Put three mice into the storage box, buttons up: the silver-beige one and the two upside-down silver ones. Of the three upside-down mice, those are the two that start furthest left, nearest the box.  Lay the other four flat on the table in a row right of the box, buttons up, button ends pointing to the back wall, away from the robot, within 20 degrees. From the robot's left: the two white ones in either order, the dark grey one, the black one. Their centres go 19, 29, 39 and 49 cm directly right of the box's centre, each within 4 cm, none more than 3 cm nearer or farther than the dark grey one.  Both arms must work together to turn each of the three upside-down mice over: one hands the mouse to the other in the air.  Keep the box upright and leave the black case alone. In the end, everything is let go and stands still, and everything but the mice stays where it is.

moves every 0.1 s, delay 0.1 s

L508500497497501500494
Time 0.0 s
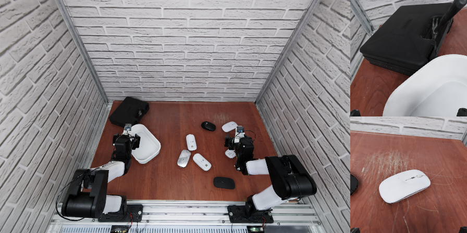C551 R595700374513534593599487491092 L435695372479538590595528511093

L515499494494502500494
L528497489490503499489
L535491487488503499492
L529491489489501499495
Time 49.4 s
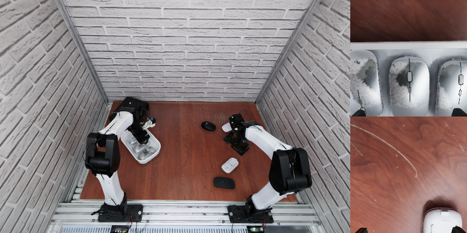C551 R587700353513598514562503422078 L456698369511599509564499423083

R483495450495498498500 L518459478507511488500
R486500454496500498500 L519467478508511488500
R488500459498501498500 L523472475509513485500
R490500464499501498500 L527476474510515483500
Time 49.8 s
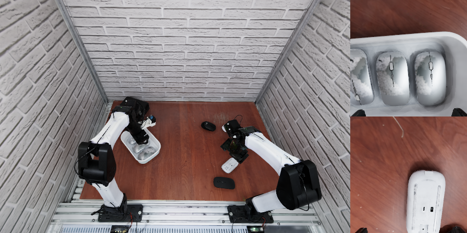C551 R581698340512599511566501425078 L459690362522597511557496418083

R495500473 L523481482510512486500
R498500480499502497500 L524479487512512486500
R501501486499503497500 L524479490512512487500
R501502486499502497500 L523481488512512487500
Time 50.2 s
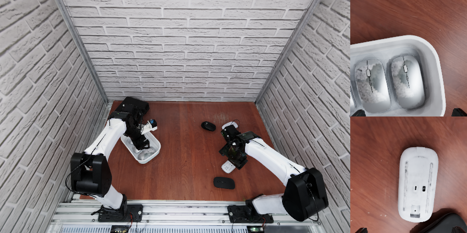C551 R578698334511599511566501425078 L465688355534593512548494413083

R503501488500501497500 L519481492511510489500
R504500491 L517482495510508490500
R504500493500501497500 L516483496510508491500
R504500494500501497500 L515484496509507491500
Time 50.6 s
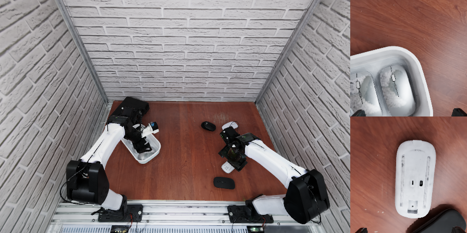C551 R577698333511599511566501424078 L468686352542590514543494410083

R504500494499501497500 L514484495509507492500
R504500495 L513484496509506492500
R503500497 L513484496509506493500
R502500498 L513484496508506493500
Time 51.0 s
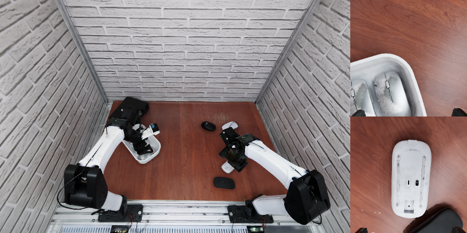C551 R578698331514599510565499424078 L471685349547587515538495408083

L512485498508506494500
L509487499507505495500
L507488500507504496500
L506488501506503496500
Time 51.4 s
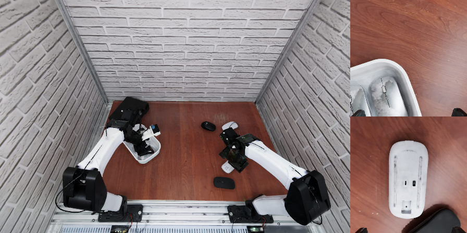C551 R579698331514598510565498424078 L472684348550585515536495407083

L506488502506503496500
L506488502506503496500
L505489502506502497500
L503492501504501498500
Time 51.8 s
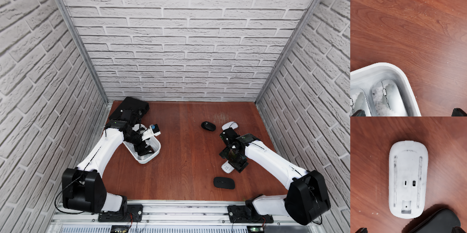C551 R579698331514598510565498424078 L473682348552583517534498406083

L502497501
hold
hold
L500502500
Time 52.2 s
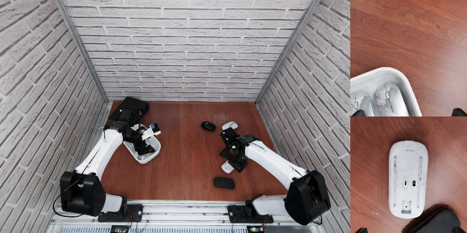C551 R579698331514598510565498424078 L474681349553582519534500406083

L499502500
L499502500
L499502500
L499502500
L499502500
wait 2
R499509501500502500500
R499517502500503500500
R500531504500505500500
R501541507500505500500
R500534508501505501500
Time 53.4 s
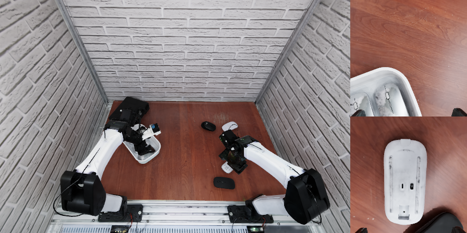C551 R579704330515599509563497423078 L474681349553582519533500406083

R500530511503504501500
R500526513504503502500
R501525511503502501500
R503522508
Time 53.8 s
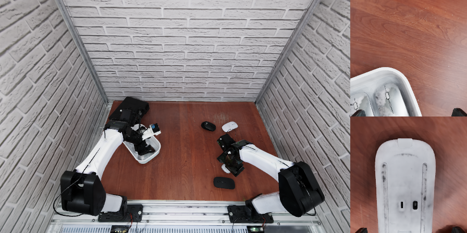C551 R579714331515598508562497421078 L474681349553582519533500406083

R501513508
R501508507
R501505505
R502505503
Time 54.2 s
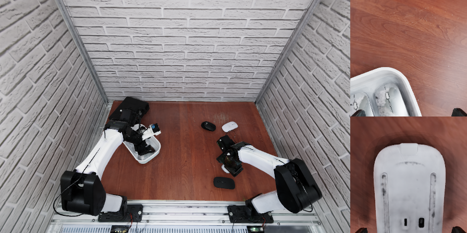C551 R579716332514598511561499421078 L474681349553583518533499406083

R502505501499501500494
R503505501499501500494
R502504501499501500488
R501503500499500500488
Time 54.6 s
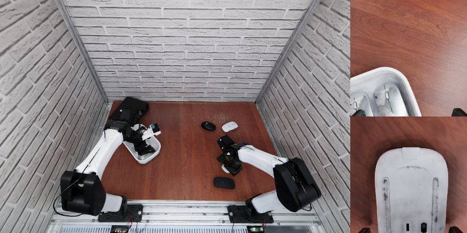C551 R579717333515598510560499420069 L474681349553583518533499406083

R500502500500500500488
R500501500500500500488
R500500499500500500488
R499500500500500500488
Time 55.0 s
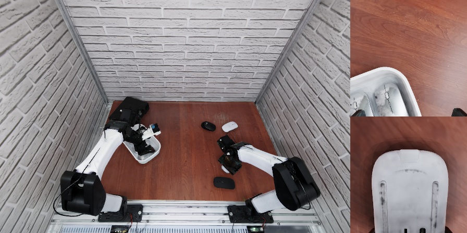C551 R580717333515598510561499420056 L474681349553583518533499406083

R499500500500500500494
R500500500500500500494
R499487500501499503494 L503499500498498497500
R499475500502498505504 L505499500496496494500
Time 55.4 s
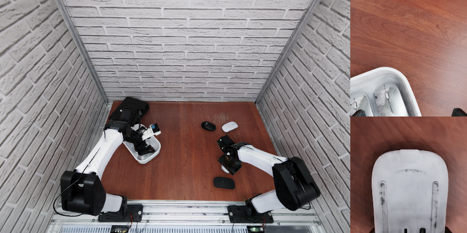C551 R580717333515598510561499421056 L474681349553583518533499406083

R495461501504496511500 L508497500494492490500
R489450504506494515500 L512495501492490486500
R486452505506493515500 L512493503493489486500
R479458503506491518500 L513490505492487483500
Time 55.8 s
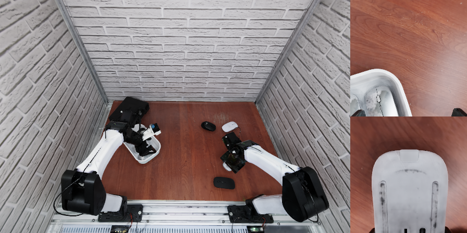C551 R579706334503599515562510423056 L476682347559580516539489409083

R473463501506489521500 L515489505491485480500
R467464502508488524500 L516488506490483478500
R463462506510488526500 L517485506490483477500
R459463509511488527500 L518480507491483476500
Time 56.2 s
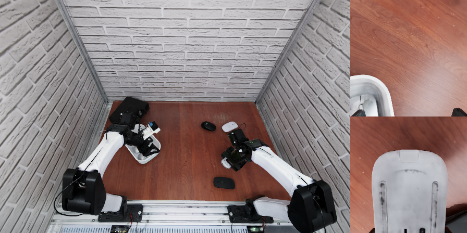C551 R572699333483597518566525429056 L479684347568572515549470418083

R458464511512488528500 L518477508491483476500
R456464513514488529500 L518476508491483476500
R455463515515488530500 L518476509490484476500
R455463514516488530500 L519476508489485476500
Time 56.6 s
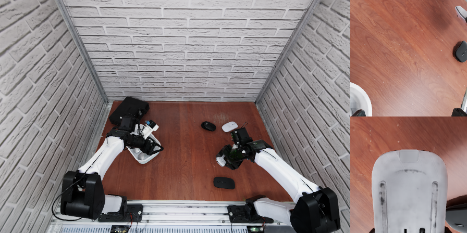C551 R563693334459589522563545437056 L484683347578560519555450433083

R455466512515487530500 L519475509488486476500
R455466511515487530500 L520474508487488477500
R454463512516487531500 L521473507486490477500
R454460512516488531500 L521473506486493477500
